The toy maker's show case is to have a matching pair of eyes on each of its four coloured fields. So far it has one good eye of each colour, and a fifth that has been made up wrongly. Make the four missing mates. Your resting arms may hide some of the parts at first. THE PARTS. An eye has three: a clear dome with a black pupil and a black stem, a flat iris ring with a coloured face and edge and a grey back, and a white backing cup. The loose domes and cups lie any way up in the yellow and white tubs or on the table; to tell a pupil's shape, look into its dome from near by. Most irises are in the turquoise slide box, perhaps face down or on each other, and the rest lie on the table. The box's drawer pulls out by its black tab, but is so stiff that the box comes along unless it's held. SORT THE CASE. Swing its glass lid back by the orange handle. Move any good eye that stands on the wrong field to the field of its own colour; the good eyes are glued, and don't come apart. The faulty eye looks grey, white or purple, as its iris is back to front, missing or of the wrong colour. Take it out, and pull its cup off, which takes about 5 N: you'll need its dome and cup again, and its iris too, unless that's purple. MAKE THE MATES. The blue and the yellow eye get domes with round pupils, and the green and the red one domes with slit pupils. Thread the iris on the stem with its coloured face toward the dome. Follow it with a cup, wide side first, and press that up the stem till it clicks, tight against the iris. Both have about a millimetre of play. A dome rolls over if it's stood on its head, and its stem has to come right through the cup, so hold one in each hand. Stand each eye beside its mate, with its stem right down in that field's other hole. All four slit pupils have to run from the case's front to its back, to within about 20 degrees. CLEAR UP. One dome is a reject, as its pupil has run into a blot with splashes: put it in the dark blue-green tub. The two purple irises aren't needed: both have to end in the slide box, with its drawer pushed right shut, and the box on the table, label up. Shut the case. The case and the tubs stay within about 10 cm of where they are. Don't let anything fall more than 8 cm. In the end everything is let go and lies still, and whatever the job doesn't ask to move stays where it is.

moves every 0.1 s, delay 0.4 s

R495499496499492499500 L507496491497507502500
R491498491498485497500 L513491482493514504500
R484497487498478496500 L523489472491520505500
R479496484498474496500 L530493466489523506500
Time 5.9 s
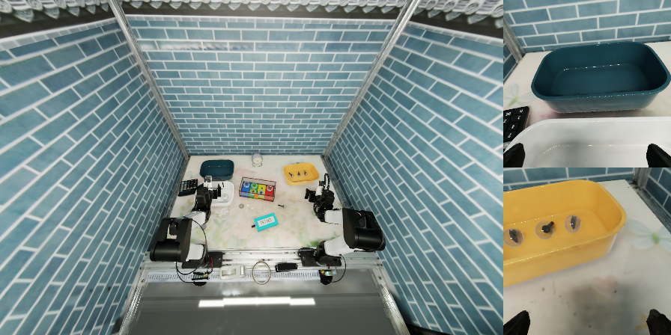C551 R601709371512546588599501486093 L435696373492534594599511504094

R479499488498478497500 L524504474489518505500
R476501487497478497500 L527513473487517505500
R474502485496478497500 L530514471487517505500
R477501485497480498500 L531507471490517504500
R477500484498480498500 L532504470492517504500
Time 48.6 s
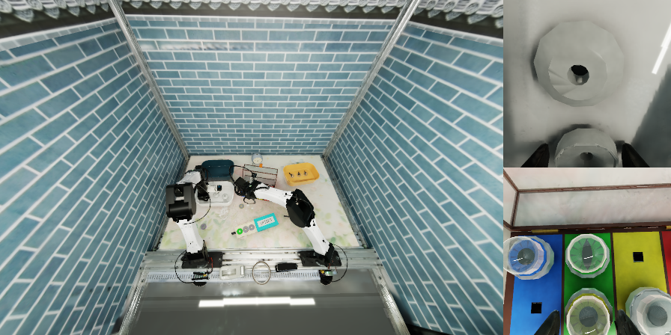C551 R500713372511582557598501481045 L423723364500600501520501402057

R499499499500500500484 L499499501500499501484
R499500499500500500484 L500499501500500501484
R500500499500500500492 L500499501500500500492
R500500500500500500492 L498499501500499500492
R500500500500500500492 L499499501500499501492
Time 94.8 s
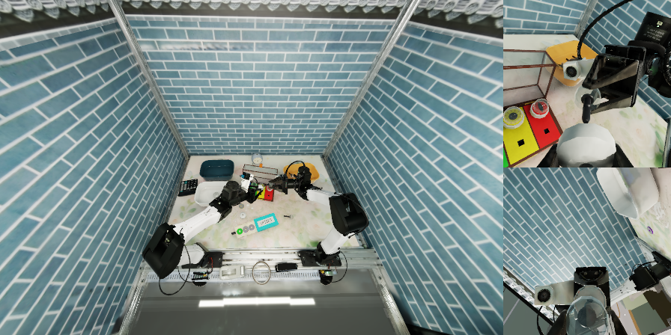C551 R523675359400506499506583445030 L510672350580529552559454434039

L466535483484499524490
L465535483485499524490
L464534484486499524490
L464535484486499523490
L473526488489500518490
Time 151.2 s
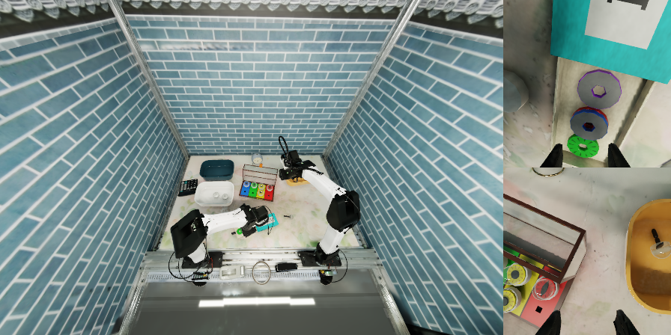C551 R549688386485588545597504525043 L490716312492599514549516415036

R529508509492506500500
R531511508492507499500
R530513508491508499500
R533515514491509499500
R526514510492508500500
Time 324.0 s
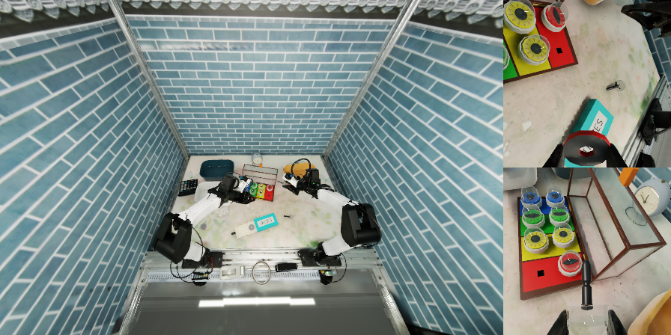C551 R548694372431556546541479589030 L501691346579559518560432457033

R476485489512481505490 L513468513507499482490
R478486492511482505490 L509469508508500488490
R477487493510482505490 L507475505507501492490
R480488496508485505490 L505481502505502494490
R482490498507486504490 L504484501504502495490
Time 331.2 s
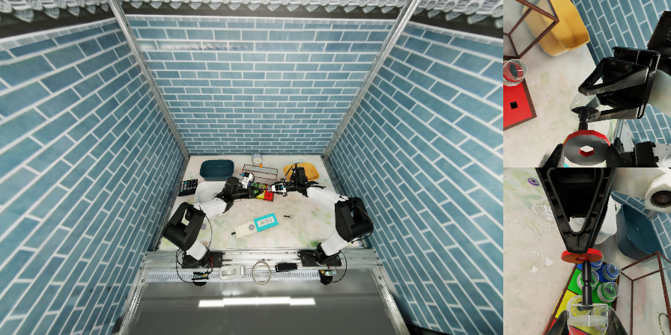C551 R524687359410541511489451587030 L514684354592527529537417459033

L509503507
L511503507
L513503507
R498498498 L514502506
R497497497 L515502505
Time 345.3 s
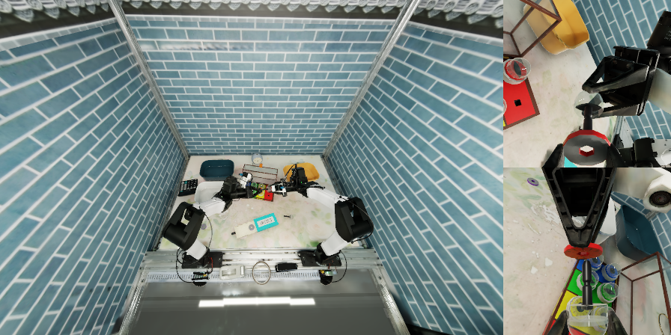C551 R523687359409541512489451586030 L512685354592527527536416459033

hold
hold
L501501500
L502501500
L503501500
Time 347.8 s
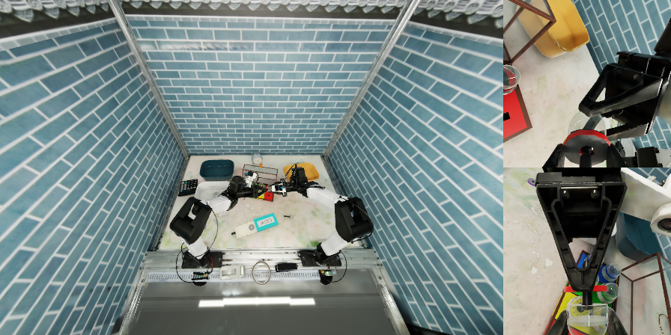C551 R523687359409540512489451587030 L519686357592527528536416459033

hold
hold
L500500501500500500519
L500500500500500500519
L500500500500500500514
hold
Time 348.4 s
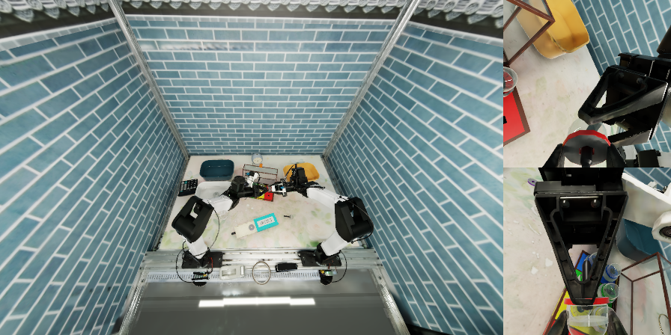C551 R523687359409540511489451587030 L521687357592527528537416459033

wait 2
L488497497
L477495494
L467492490
L461490486
L461496487499502508500
L463504488498502516500
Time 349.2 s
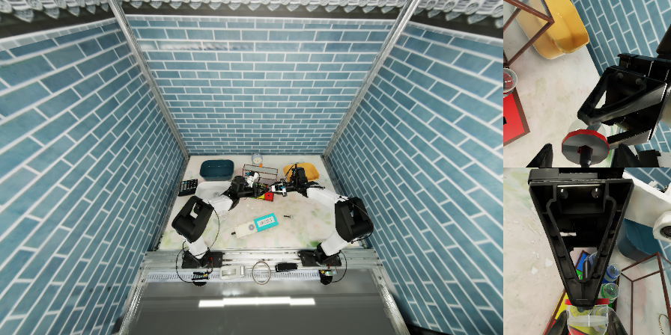C551 R523687359409540511489451587030 L521687357592526528536416459051

L460514490496501522500
L456518493495501525500
L464518492495501520500
L461522492495501520500
L458523491495501521500
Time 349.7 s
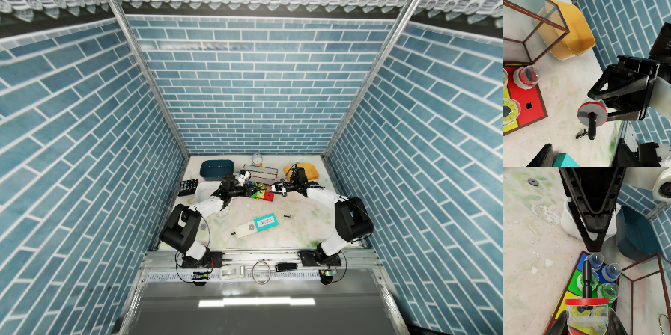C551 R523687359409540511489451587030 L507683357590532531543419460051

L458518494496500519500
L456516496497500519500
L455519495496501519500
L455520495495500519500
L454523495495500520506
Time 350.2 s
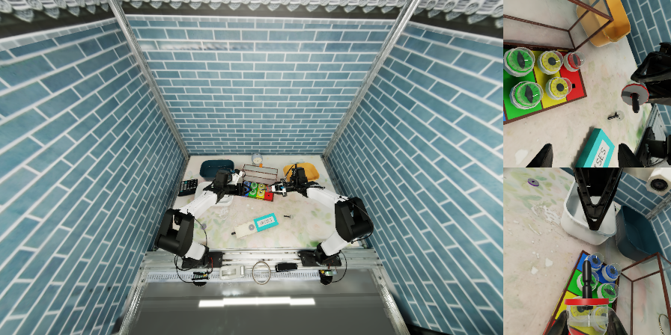C551 R523687359409540511489451587030 L493688359579553531561430463051

L454527494494501520506
L454527494493501520500
L453526495493501520500
L453525495494501520500
L456524494494501519500
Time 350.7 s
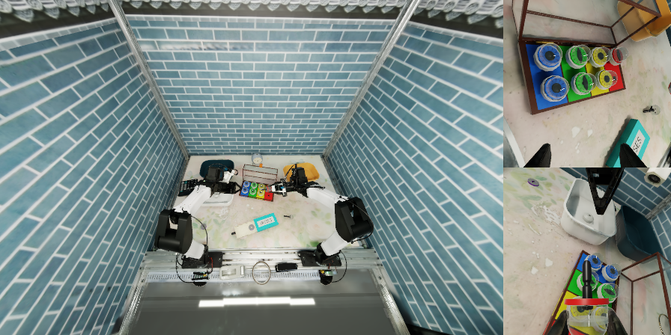C551 R523687359409540511489451587030 L478691362565568534576444465055

L455525495493500519500
L456525496493500520500
L461522495493500518500
L465521494494500518500
L469518493494500517500
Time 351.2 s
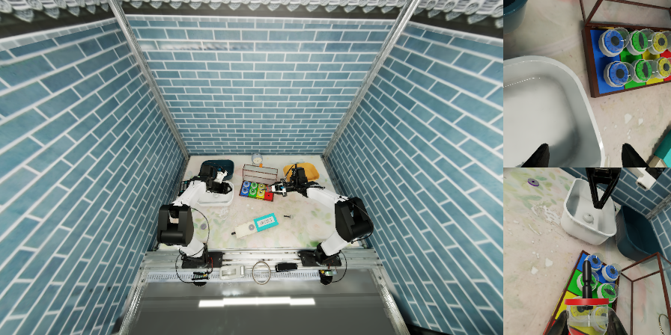C551 R523687359409540511489451587030 L461699365547582533587462469056

L471517493494500515500
L474515493494499513500
L481511491494499509500
L485510491494500509500
L487509491494500509500
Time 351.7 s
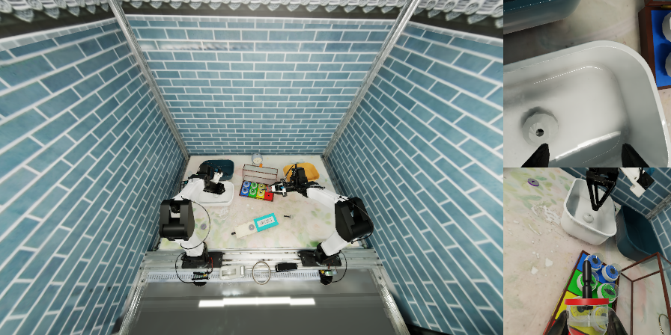C551 R523687359409540511489451587030 L449706367529590532594480471056

L487510491494500509500
L488511491494500509500
L488511491494499508500
L488511491494499508500
L491508492495500507500
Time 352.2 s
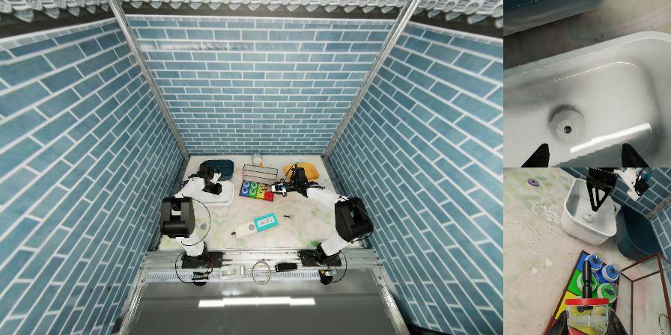C551 R523687359409540511489451587030 L443709369517594531596491473056

L494506492496501505500
L497504492496501503500
L499504492496501502500
L500504492496502501500
L500504492496502501500
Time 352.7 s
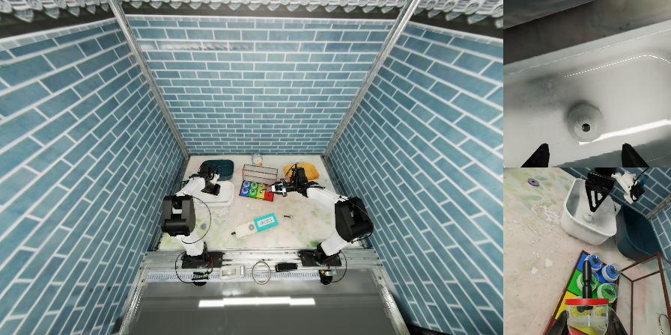C551 R523687359409540511489451587030 L439711368508595529597499476056

L500503492496501500500
L500502493497501500500
L500502494
L500501496
L500501497
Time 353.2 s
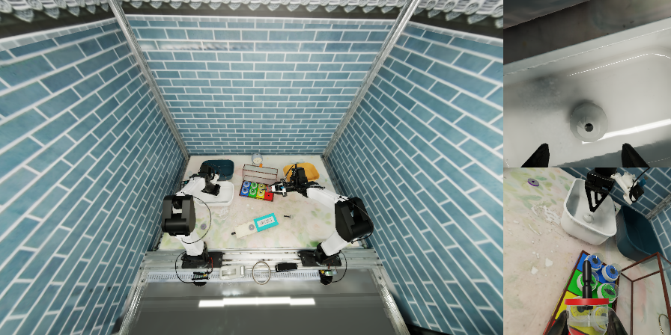C551 R523687359409540511489451587030 L438712368507596528597501475056

hold
hold
hold
L500508500
L501516500
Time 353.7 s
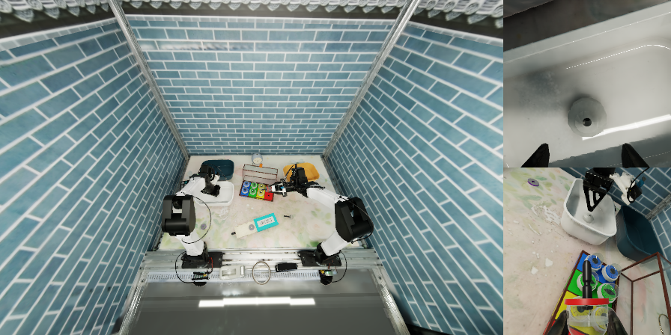C551 R523687359409540511489451587030 L438712367507596526597500474056

L501515500
L501518501
L501516504
L502516505501500500500
L502513504
L502512504
L501511504
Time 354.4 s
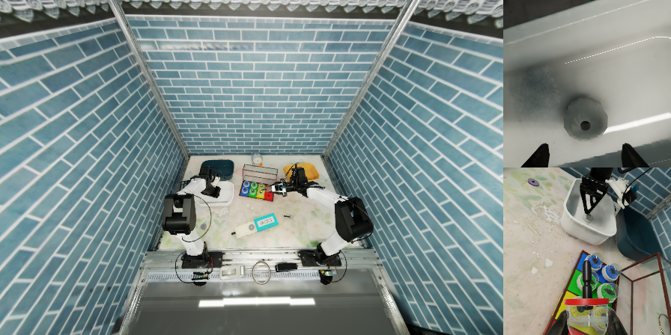C551 R523687359409540511489451587030 L438716366507597525597500474056

L501512504
L501513503
L501513503
L501510502
L501508502
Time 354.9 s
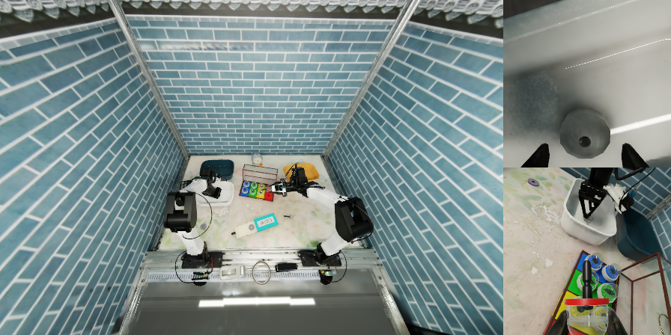C551 R523687359409540511489451587030 L439720367507597525596500474056

L501505502
L501505502
L501505501
L501505501
L500504500
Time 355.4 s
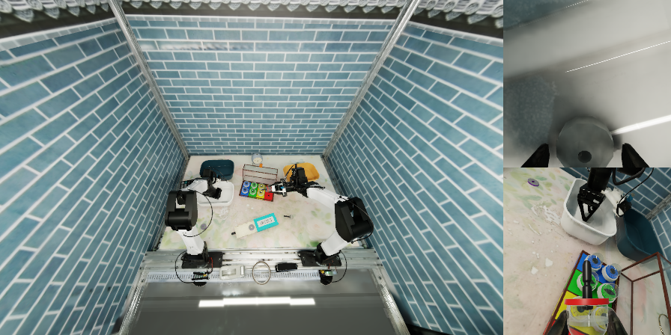C551 R523687359409540511489451587030 L439722367507597525596500474056

L500502500
hold
hold
L500500500500499500492
L500500499500499500492
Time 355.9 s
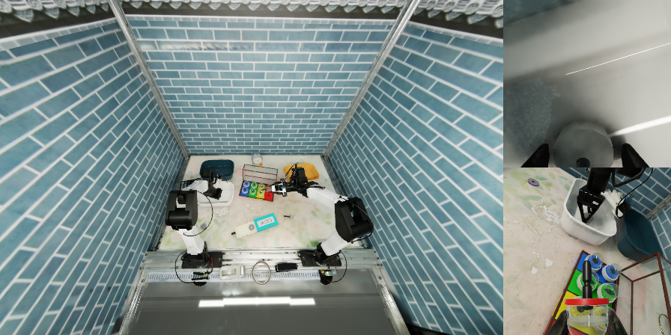C551 R523687359409540511489451587030 L439723368507597525596500473056

L500500499500499500484
L500500499500500500484
L500500499500500500484
L500500499499500500484
L500500499499500500492
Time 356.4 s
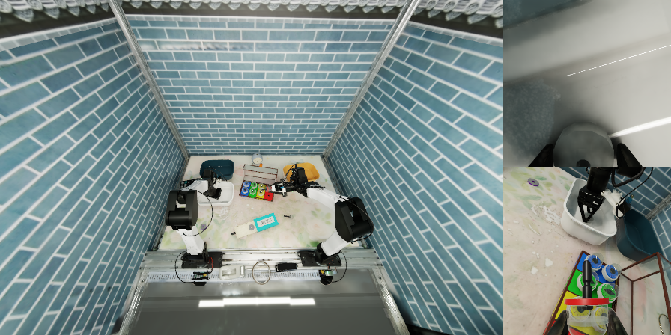C551 R523687359409540511489451587030 L439724368506596526597501474047

L500500499499500500492
L500500499500500500492
hold
hold
hold
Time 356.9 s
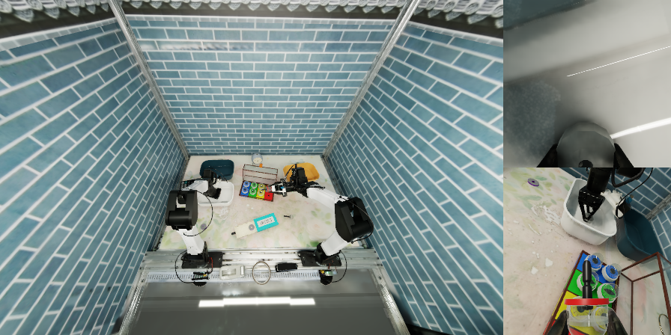C551 R523687359409540511489451587030 L439724368506596526597501474039

L500487501
L500475502
L507464501502500493490
L514454502505500485490
L524450500508500479490
L532449498510500475490
L539452497510499473490
L544456493509500472490
L547463492508500472490
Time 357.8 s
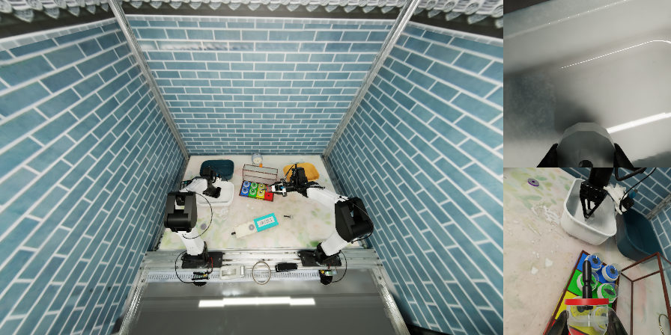C551 R523687359409540511489451587030 L441718366512596525596495474039

L548465494508500473490
L542468498509500477490
L542467499510500478490
L542465500511500478490
L539467501510500480490
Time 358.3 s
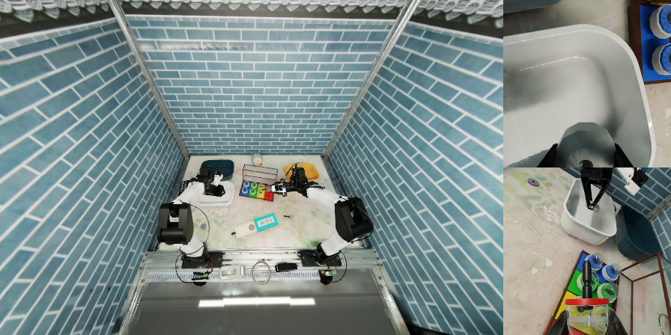C551 R523687359409540511489451587030 L454705363538587532592470475039

L541465502511500479490
L543465502511500478490
L540467501511500479490
L542465502512500478490
L543463503513499477490
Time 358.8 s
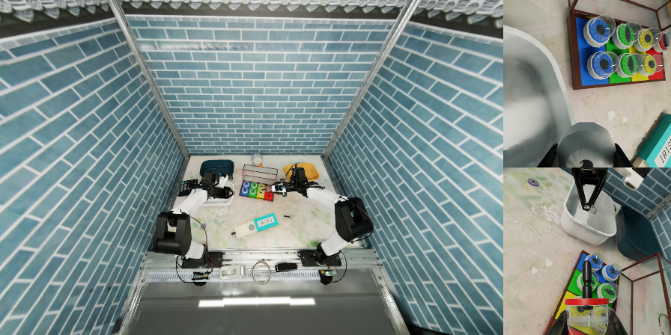C551 R523687359409540511489451587030 L469700358555575536583451474039

L538464504513500479490
L540462505514499477490
L539460506514499476490
L534461506514499478490
L530461508514499479490
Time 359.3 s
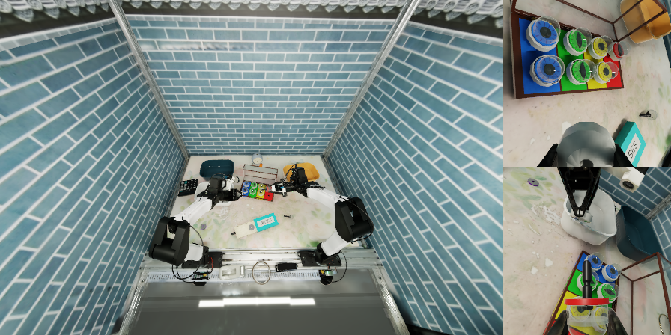C551 R523687359409540511489451587030 L484696355569561540572436474040

L526463510514498480490
L525468508513498481490
L520472507512498484490
L516471509512498484490
L513470510512498485490
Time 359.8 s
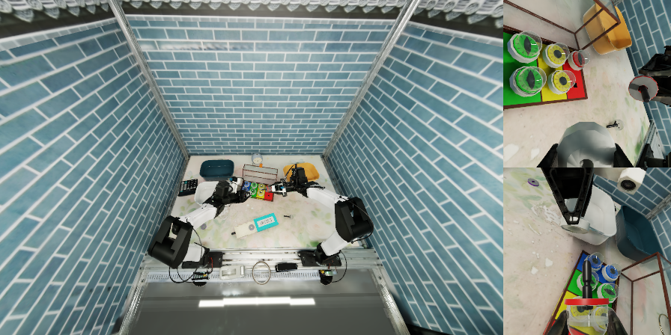C551 R523687359409540511489451587030 L497692353579543544557424470040

L512473509512498486490
L512474506511499487490
L511474505511499487490
L511474505511499487490
L508476505511499490490
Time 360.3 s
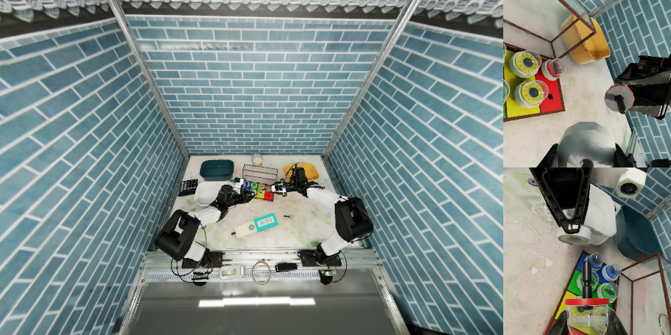C551 R523687359409540511489451587030 L503690353584530546547418468040

L504477505510499492490
L502477505509499494490
L501480504508499495490
L501483504507499496490
L501483503507499497490
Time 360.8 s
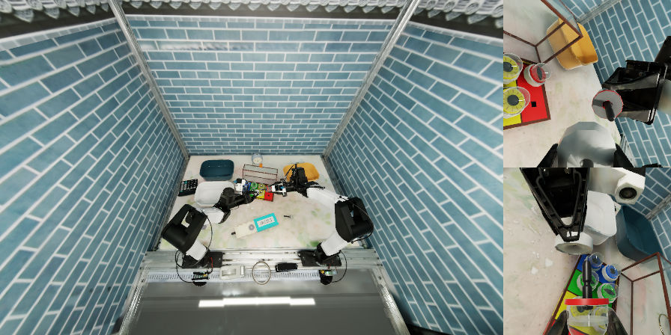C551 R523687359409540511489451587030 L507689353586519547538414466040

L501486503507500497490
L501489502505500498490
L501491501504500498490
L500495501
L500498501
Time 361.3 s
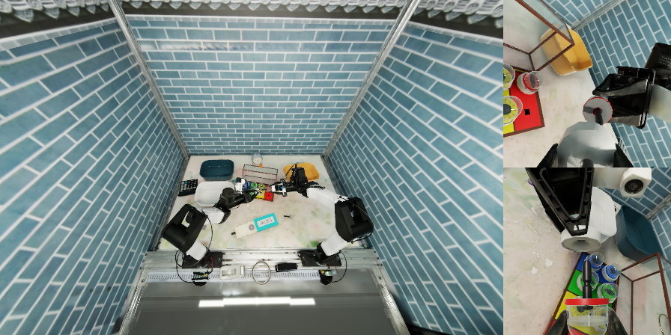C551 R523687359409540511489451587030 L508686354586515549536414463040

hold
hold
hold
hold
L504501501
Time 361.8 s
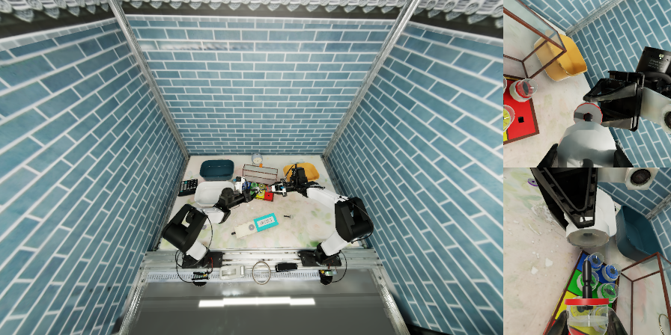C551 R523687359409540511489451587030 L508683354586511549534415459040

L508502501
L510502501500501501490
L508500502
L507498503
L508500503
L510502503500501500490
L509501503
L505499503
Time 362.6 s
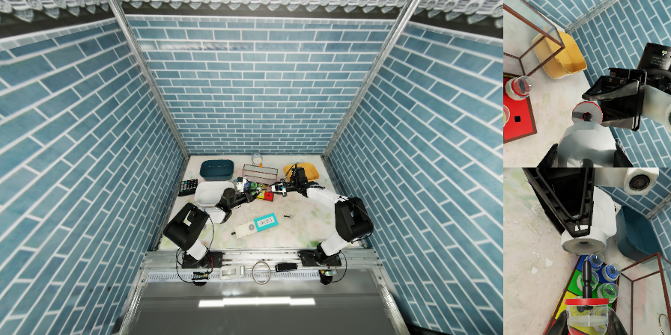C551 R523687359409540511489451587030 L510684354587512548534415459040

L503497502
L502496502
L502496502
L502497502
L502497502
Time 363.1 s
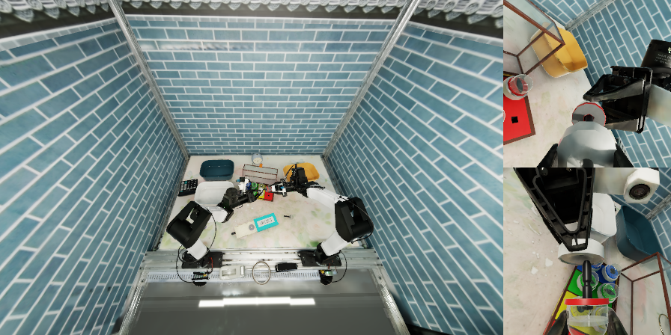C551 R523687359409540511489451587030 L512685354587512547534415460040

hold
hold
hold
hold
hold
L501501500
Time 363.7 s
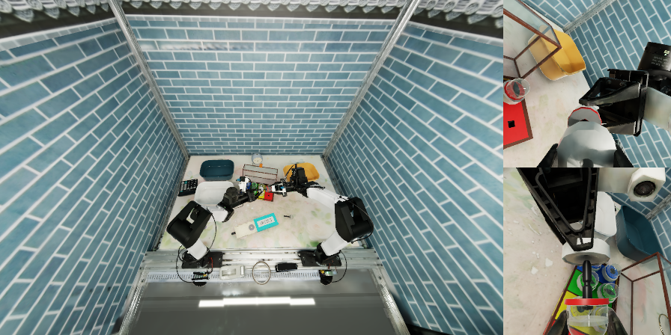C551 R523687359409540511489451587030 L513684355587511548534415459040

L501502501
L502502502
L503501502
L504499502
L504499501
L504500501
L503500501
L503500501
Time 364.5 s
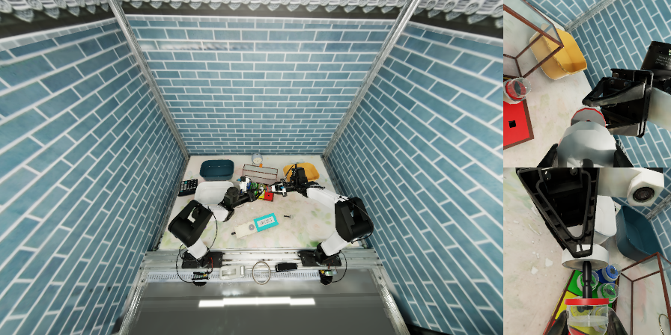C551 R523687359409540511489451587030 L514685356587512548534415459040

L504500501
L505501501
L506501502
L507502502
L509502502
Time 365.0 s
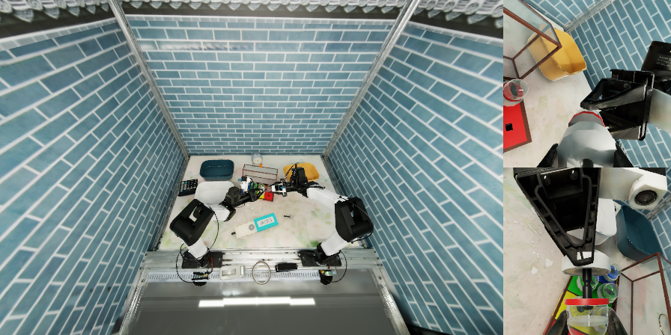C551 R523687359409540511489451587030 L515685356587512548534415459040

L509502501
R498499498 L509502501
R498499498 L509502501
R498499498 L509502500
R499499498 L509502501
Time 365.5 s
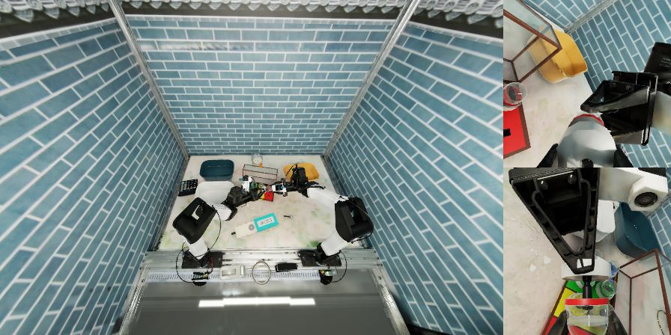C551 R524688360410541513490451587030 L518686357587512549534416459040

R499499498 L509502501
L509502501
R499499498 L507502500
R498499498 L506502499
R497499497 L505501498
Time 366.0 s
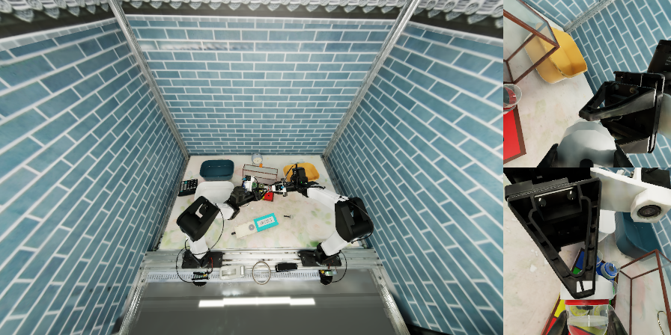C551 R524688360410541513490451587030 L521687358587512548534416458040

R497499497 L505501498
R497499497 L505502498
R497499497 L505501498
R497499497 L505501498
R497499497 L505501498
R497499497 L503501499
R497499497 L501500501500500500490
R497499497
R497499497
R497499497500498500525
R497499497500498500525
R498500499500499500517
R506502506500503498500
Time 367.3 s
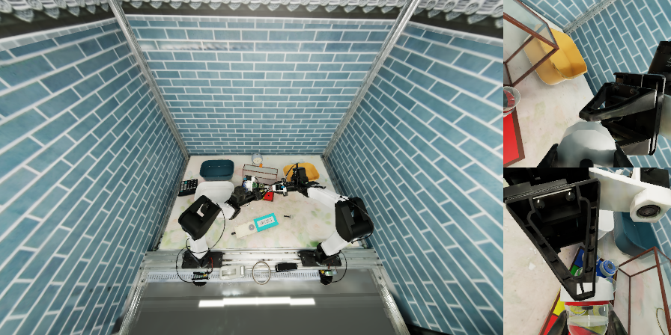C551 R525688360410541514491451587030 L522687359587511549534416458040

R508504507500504498500
R507504507500504498500
R515502506500504498500
R520501505500503498500
R519500503
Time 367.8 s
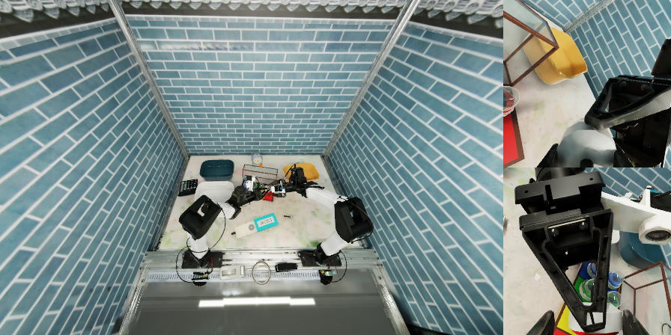C551 R522687357408539508487451586054 L522687359587511548534416458040

R517497500
R513495497
R512493496
R511493496
R509492495
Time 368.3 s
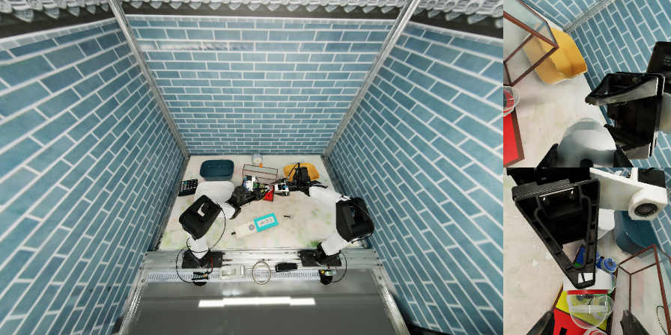C551 R528688360410541513490452587054 L522687359587511548534416458040

R505493494480507504500
R502493495461516507500
R499493495444524509500
R499493496435528510500
R499492497430531511500
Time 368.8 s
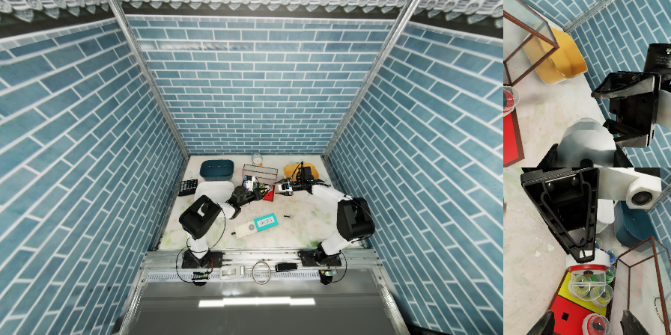C551 R533688361410542513490453588054 L522687359587511548534416458040

R499492497428532511500
R499493497427533512500
R499493497427533512500
R499493498427533512500
R499493498428533512500
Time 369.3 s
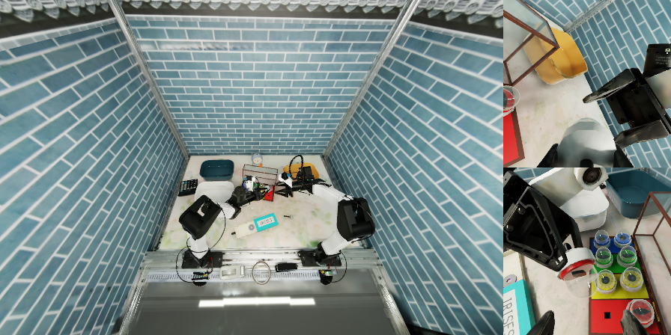C551 R533688360410543512516508598054 L522687359587511548534416458040

R499493498428533511500
R499493498428533511500
R499493498428533511500
R499493498429533511500
R499493499429532511500
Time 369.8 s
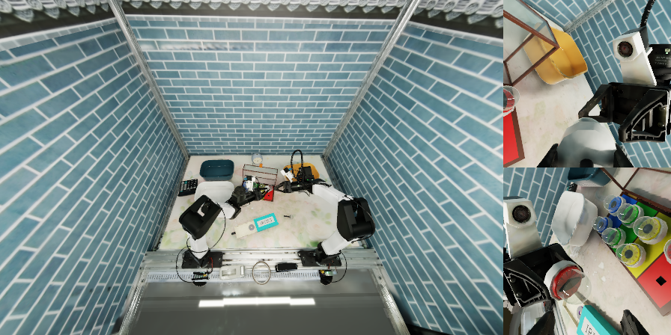C551 R533688360410543511544583534054 L522687359587511548534416458040

R499493498429532511500
R498494499446521512500
R497496500464510513500
R496498502479501514500
R495501503487497514500
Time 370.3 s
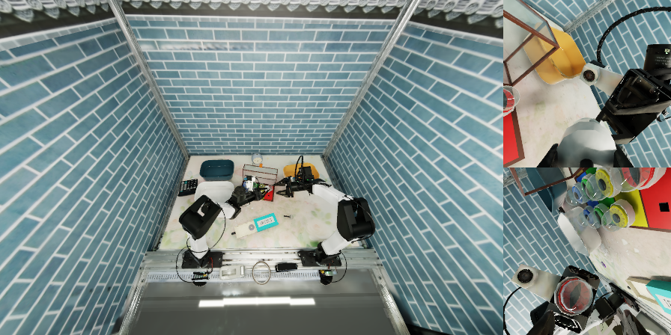C551 R533688360410543510530576443054 L522687359587511548534416458040

R496497503494496511500
R497493502499497508500
R498490502502498505500
R498492502502499503500
R499495502
